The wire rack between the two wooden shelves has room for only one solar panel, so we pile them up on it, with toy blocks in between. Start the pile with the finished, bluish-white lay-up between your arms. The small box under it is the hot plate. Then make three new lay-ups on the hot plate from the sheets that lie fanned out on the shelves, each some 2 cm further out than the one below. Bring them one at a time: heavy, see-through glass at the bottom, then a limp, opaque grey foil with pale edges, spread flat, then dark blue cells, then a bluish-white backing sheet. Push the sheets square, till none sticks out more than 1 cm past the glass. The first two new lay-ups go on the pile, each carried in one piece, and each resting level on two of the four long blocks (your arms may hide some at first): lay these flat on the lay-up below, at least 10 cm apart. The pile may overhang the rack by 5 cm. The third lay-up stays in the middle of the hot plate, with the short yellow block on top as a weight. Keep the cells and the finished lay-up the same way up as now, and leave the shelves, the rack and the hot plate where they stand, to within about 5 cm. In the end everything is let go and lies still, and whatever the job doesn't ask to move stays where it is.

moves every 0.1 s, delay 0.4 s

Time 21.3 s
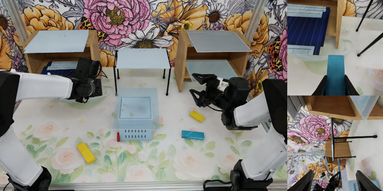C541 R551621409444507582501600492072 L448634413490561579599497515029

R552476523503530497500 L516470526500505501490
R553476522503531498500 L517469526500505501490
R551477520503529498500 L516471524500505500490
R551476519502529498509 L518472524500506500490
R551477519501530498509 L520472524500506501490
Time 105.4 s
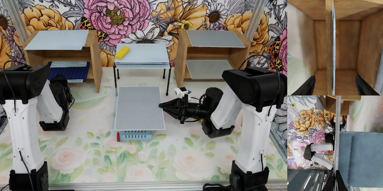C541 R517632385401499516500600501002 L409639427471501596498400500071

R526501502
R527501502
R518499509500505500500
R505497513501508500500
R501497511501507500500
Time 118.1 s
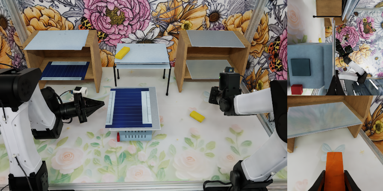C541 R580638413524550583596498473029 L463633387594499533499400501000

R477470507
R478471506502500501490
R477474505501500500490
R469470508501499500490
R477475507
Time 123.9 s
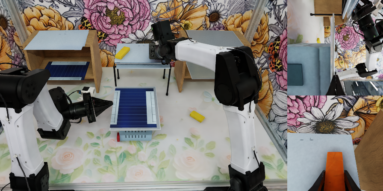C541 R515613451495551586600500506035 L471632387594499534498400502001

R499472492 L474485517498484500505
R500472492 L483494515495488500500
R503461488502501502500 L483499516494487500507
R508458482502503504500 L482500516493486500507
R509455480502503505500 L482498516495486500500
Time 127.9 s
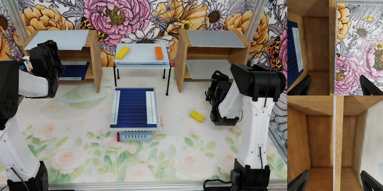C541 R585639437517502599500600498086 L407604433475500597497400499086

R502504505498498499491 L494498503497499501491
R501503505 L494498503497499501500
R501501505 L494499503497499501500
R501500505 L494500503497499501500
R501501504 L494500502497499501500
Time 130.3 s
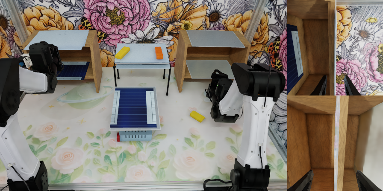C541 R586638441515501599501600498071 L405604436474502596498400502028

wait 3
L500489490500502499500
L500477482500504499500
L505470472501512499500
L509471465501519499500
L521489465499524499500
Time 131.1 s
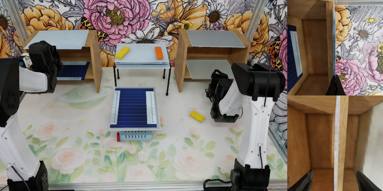C541 R586638441515501599501600498071 L405603436474501596499400501001

L532506468496528500500
L543518472494530500500
L546521473494531500500
L534516480496523500500
L534513479498522500500
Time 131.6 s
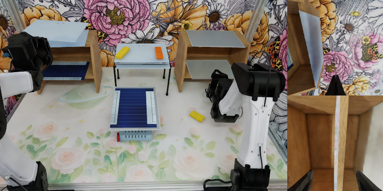C541 R586638441515501599501600498071 L407587425489496599499400496001

L535512477499522500500
L528512480499518500500
L531510477500520500500
L534509474500523500500
L528510478500519500500
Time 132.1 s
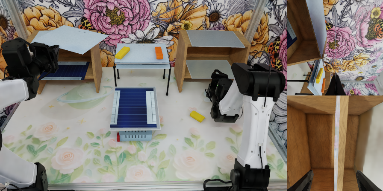C541 R586638441515501599501600499071 L421591417521500598499400500001

L530508476501520500500
L532509473501522500500
L527508477501518500500
L528507474502520500500
L531507471503522499500
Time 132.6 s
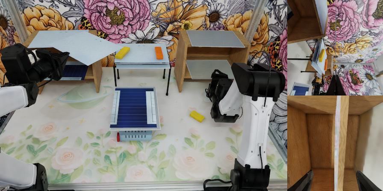C541 R586638441515501599501600499071 L432593409544501590499400502001

L526507475503519499500
L529510473503521499500
L531511470503522499500
L527511474503519499500
L528517474502520499500
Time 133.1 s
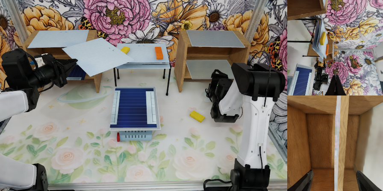C541 R586638441515501599501600499071 L441596401563501578498400502001

L528521475502520499500
L526523479501518499500
L526530481500518500500
L525532483501517500500
L527537483500517500500
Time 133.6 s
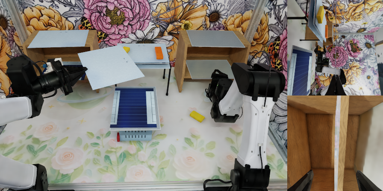C541 R586638441515501599501600499071 L452599392580498560498400499001

L526542486500516500500
L522540489501513500500
L517536491503510500500
L513529491503508500500
L509523492504506500500
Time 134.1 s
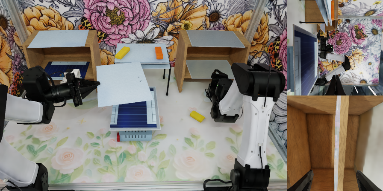C541 R586638441515501599501600499071 L463611387591499541498400503001

L506520494504504500500
L504519494502502500500
L503518494
L502516494
L502516495
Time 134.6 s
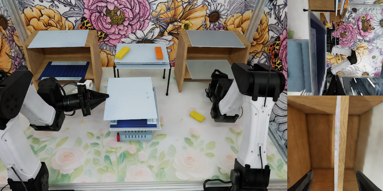C541 R586638441515501599501600499071 L469623385596499530498400503001

L502517495
L502517495
L502515495500501500500
L502512495
L502509495
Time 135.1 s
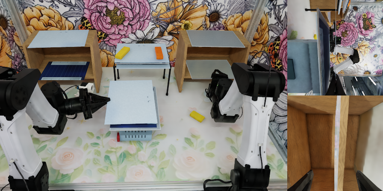C541 R586638441515501599501600499071 L469627385596499529498400501001

L502508494
L501508495
L501509495
L501508496
L501505497
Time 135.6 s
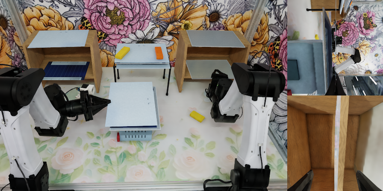C541 R586638441515501599501600499071 L469629385596498528498400500001

L501501498
hold
hold
hold
hold
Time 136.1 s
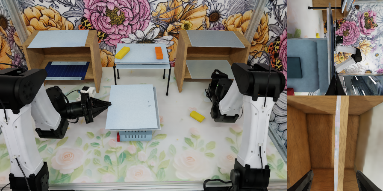C541 R586638441515501599501600499071 L470631384596499528498400501001

L499500500499500500520
L499500500499500500520
L486501500499500501514
L475502500
L476502500
L485500506500496500500
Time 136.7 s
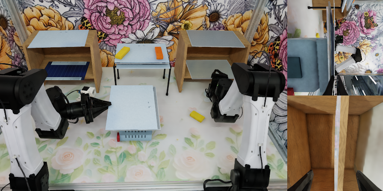C541 R586638441515501599501600499071 L470631384596499527498400501013

L497499510500494500500
L500499509500494500481
L500499508500495500481
L505499506500497500493
L510499504
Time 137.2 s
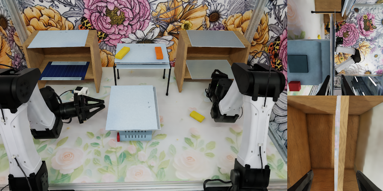C541 R586638441515501599501600499071 L463632385595499530499400502020

L512499503
L508499504
L505499506500496500500
L505499506500496500500
L507499505500497499500
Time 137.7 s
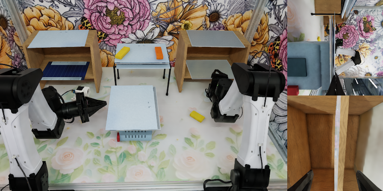C541 R586638441515501599501600499071 L466632386595499532498400502000

L508498504
L507498504
L504499505
L502499505
L500500505
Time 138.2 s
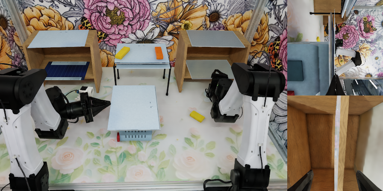C541 R586638441515501599501600499071 L469631386595499533498400502000

L500500504
L499500504
L499500504
L500500503
L500499503
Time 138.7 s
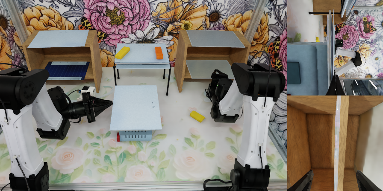C541 R586638441515501599501600499071 L471631386594498533498400502000

L500498502
L500498501
hold
hold
hold
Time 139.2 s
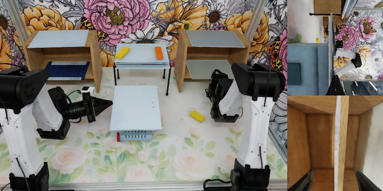C541 R586638441515501599501600499071 L471632387594499534498400502000

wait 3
L495501500501505502500
L491503499500510503500
L492504498500510503540
L494506496498507502540
L498507493497505502526
L499506494497504501500
L504505493497503501500
L509504492
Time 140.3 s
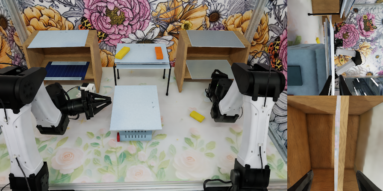C541 R586638441515501599501600499071 L469630388596499530499400499027

L512503491
L509503493
L507502494
L505502495
L507502493
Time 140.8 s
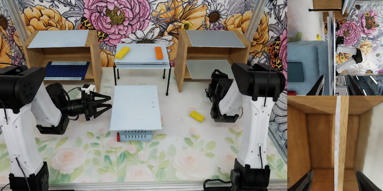C541 R586638441515501599501600499071 L470631387597500526500400501040

L508501492
L508500493
L506499495
L503499497
L500499497
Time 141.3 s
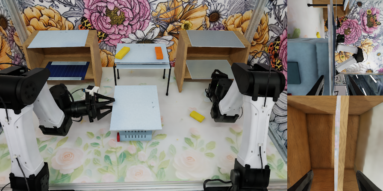C541 R586638441515501599501600499071 L474632385597500524500400502040

L500499497
L500499497
L500499497
L500500497
L500501498
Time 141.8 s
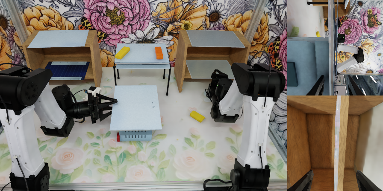C541 R586638441515501599501600499071 L476632384597501525500400502040

hold
hold
hold
hold
hold
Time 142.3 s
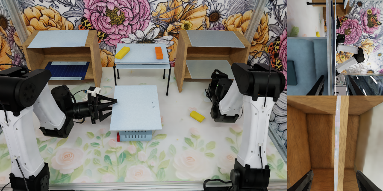C541 R586638441515501599501600499071 L476632384597501526500400502040

L500499500500500500461
L500498500500500500461
L500498500500500500482
L500497501501500500491
L500497501501500499490
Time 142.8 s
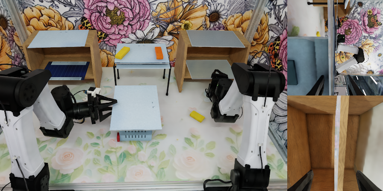C541 R586638441515501599501600499071 L476632384597501526500400502029

L500497501500500499490
L501482501504500499490
L501466502508501498490
L501453502508500498490
L501445502509500498490
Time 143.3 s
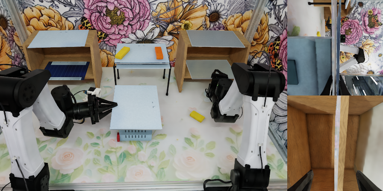C541 R586638441515501599501600499071 L476632384597502526501400502011

L504434504508496497490
L508427505507493496490
L512422509505486494490
L514420515505481493490
L512429526503475493490
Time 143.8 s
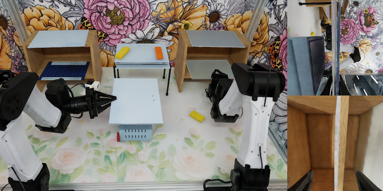C541 R586638441515501599501600499071 L476624383597500526500400500011

L510437535502471492490
L506448544501467492490
L503454548502466492490
L501454550504466492490
L500452550506466491490
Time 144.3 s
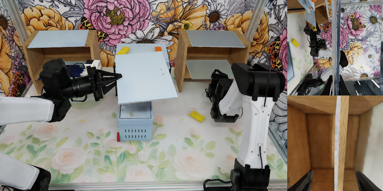C541 R586638441515501599501600499071 L483596382592493538496400492011

L500453550507466490490
L499454547508467490490
L498454546509467489490
L498452544510467488490
L498455544510467489490
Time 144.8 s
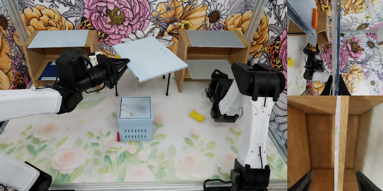C541 R586638441515501599501600499071 L488591396574497567497400499011

L497458543510468489490
L496464543509468490490
L496468543509468491490
L498473539508468492490
L500477536508469492490
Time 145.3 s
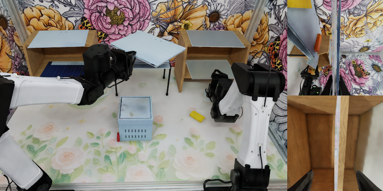C541 R586638441515501599501600499071 L492592411546501589498400502011

L501483528507469493490
L503488523507469494490
L503497515506471494490
L503502509506474495490
L501504504506477495490
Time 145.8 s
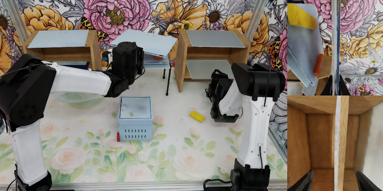C541 R586638441515501599501600499071 L495596425512503599500400503011

L497493503507483493490
L495488503508488492490
L494489503507491493490
L497493504507493493490
L499496505506495494490
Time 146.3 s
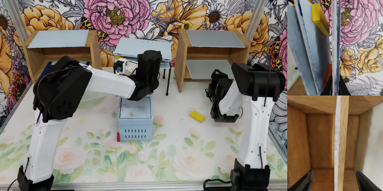C541 R586638441515501599501600499071 L500606429484504599505400505011

L499498505505496495490
L499499505505497495490
L500501504504497496490
L500503504504497497490
L500505504503497497490
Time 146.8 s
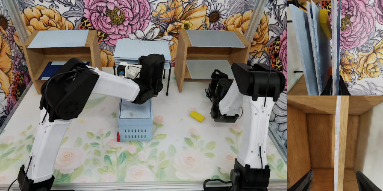C541 R586638441515501599501600499071 L499608428477502597502400503011

L500504504503497498490
L500503504502498498490
L500502504502498499490
L500502503
L500502503
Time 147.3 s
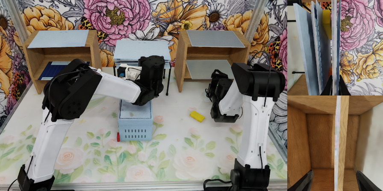C541 R586638441515501599501600499071 L499609429476501597500400501011

L500502504
L500501503
L501500503
L501499502
hold
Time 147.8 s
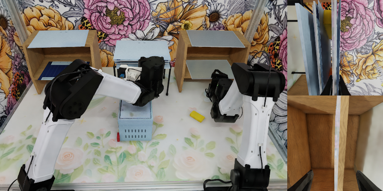C541 R586638441515501599501600499071 L499609429475500597499400500011

hold
hold
R500500500500500500460 L500500501500500500532
R500500500500500500460 L499501501500500500532
R500500500500500500460 L499501500500500500524
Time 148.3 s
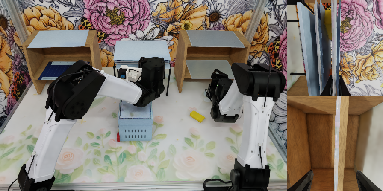C541 R586638441515501599501600499071 L499610429474499596499400499011

R500500500500500500469 L499507499
R500499500500500500478 L499509499498500502500
L499510499497500502500
L500511491497497502500
L501512483496493502500
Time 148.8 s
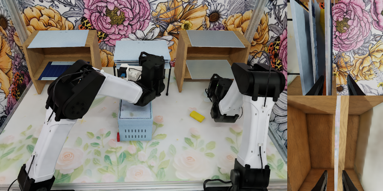C541 R586638441515501599501600499013 L499607430473497596497400496042

L499512477496490502500
L501512473496490502500
R500485501505500499498 L498511472496492501500
R500470502509500499498 L493510472497494502500
R501462491509499499498 L476508478497497502500
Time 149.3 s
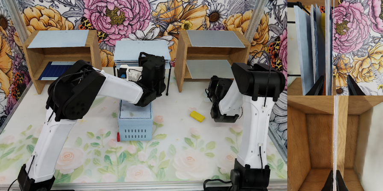C541 R586638441515501599500600499003 L499607428469497595497400496042

R502454480509499499498 L461501483
R502455480509499499498 L466489490
R503452474511499500498 L466480498502500495508
R503451470513497500498 L467484502502501496507
R503451461513496500498 L464493502500503498500
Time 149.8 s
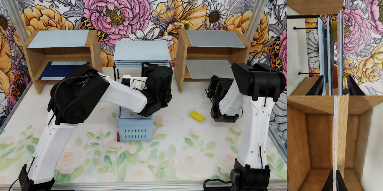C541 R586638440515502599500600498003 L499613418464500593501400501042

R504447458514496500498 L463495503500503498500
R503445459515495499498 L464494503500504498500
R501446459516494499498 L465493503501504498500
R501450459515492499498 L466495503501505498508
R500454458513491499498 L466497503501505498508
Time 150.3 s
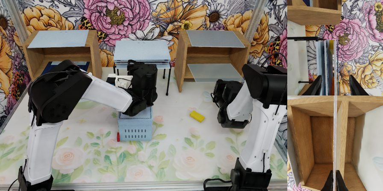C541 R588634427513506599500600494003 L485610416462501593501400501049

R499456458512490499498 L467499502500505498505
R497460458511486497498 L466502502500505498505
R495465457509482496498 L465504502501505498505
R492473463507481496498 L469505501501504498500
R484480470505477495498 L469509502501505497500
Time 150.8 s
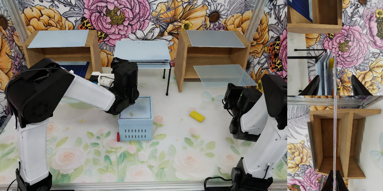C541 R592626410509503600500600497003 L471610418463501593501400502056

R476486477503472495498 L468511502501505497500
R475489483503475495498 L473509500501505497500
R470490483504474495498 L472510501502505497508
R466488483505473494498 L473512501502506496508
R470486485506477494498 L476510500503505496505
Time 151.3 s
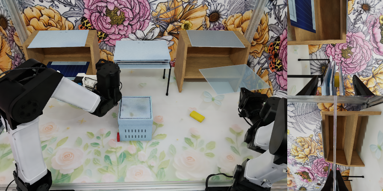C541 R595620395495500600500600500003 L457614420465503594501400503061

R467486484505477494498 L473512501502504497500
R462486482505475495498 L474516502502505497500
R467487484505479495498 L478517501501505497500
R463489483505478496498 L475523501499505498508
R459491482504477497498 L474525501499505498508
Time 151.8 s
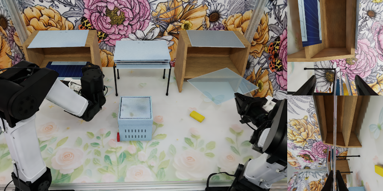C541 R588621390468503595499600497003 L444620421466504594501400504069

R464491484504480498498 L478521500499505498500
R458491483504478498498 L475523500499505498500
R456492483503478499498 L476522500500506498500
R461492485503481499498 L478520500500505498500
R459492487503481499498 L477522499499505498508
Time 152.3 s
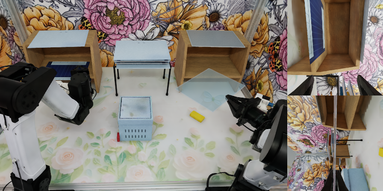C541 R577620385446502584500600498003 L432626422467504594500400504076

R457492489502481500498 L478520499500506498508
R459492491502483500498 L479519498500506498500
R459491494503484500498 L479520499500505498500
R460489499504485500498 L482518500500506498500
R458487502505485501498 L482517501501506498500
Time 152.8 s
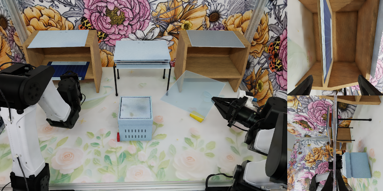C541 R562619380427501568501600499003 L421633423469505595500400505082

R458483507507486500498 L485512505501505498505
R459479511510488500498 L490507510501504499505
R459477513511489501498 L494501515502504499500
R459481515511489501498 L497499515502504499500
R459484516510490501498 L497503512500503499500
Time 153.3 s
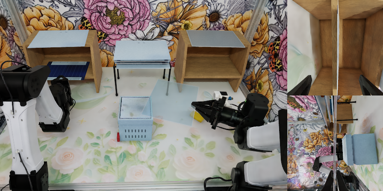C541 R543621377411503546499600493003 L410642424471508595499400508085

R459485516510490502498 L498506509
R462492516510491502498 L499506508
R466498514510492502498 L498507507498501499500
R471500513510493502498 L498506506
R478495510511495503498 L498507504
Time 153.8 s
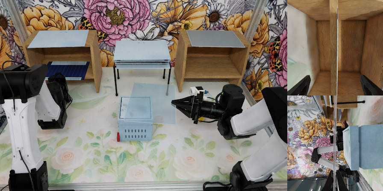C541 R526622380404504528501600492003 L407641430473504596499400504088

R486493508513497504498 L498506501499501499482
R492492505513498504498 L498505500499501499482
R495494504512499504498 L498504499500501499490
R496495502510499503498 L499501499
R496496502508499502498 L499500499
